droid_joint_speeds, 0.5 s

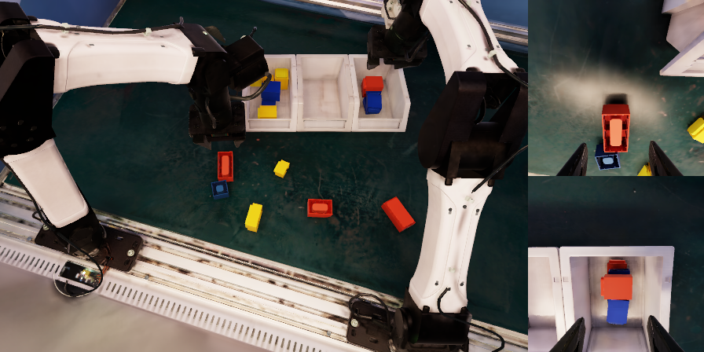R joints 16 137 132 -67 -1 0, 510 -164 121, 26 9 -96, 27 -96 -2, 53. L joints -36 102 71 -57 1 -56, 256 115 73, 1 -1 -100, 34 -94 1, 53. Camera -87 -78 699, 42 13 -90, 28 -96 -1

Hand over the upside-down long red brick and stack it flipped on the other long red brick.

[0.00, 0.00, 0.00, 0.00, 0.00, 0.00, 0.47, -0.01, 0.08, -0.15, 0.25, 0.02, 0.01, 0.44]
